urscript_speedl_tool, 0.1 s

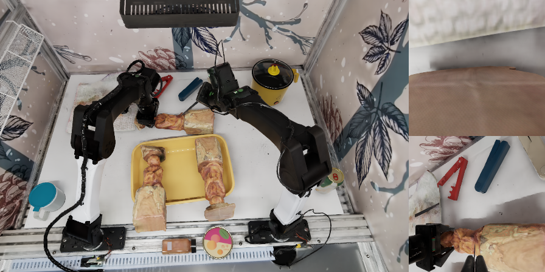R -1 694 565, -42 69 59, 81 58 -10, 1. L -213 852 571, 0 100 8, 9 -8 99, 52. Camera 883, 1 86 50, 100 -1 0

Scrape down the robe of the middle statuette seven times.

speedl(in_tool([-0.021, -0.126, 0.046, 0.04, 0.02, 0.00]), a=5) # right
rq_move(255) # right
speedl(in_tool([0.000, 0.000, 0.000, 0.00, 0.00, 0.00]), a=5) # left
rq_move(222) # left
